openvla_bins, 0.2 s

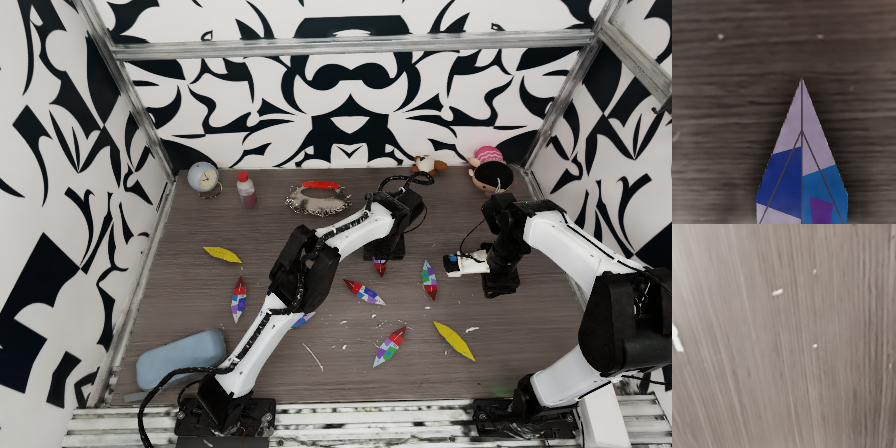R 348 136 870, 1 61 79, 8 -79 61, 57. L 117 85 1008, -1 44 90, 100 -1 2, 47. Camera 882, -1 -60 -80

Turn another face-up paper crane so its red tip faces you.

109 136 122 128 116 112 153 129 119 117 128 128 128 128
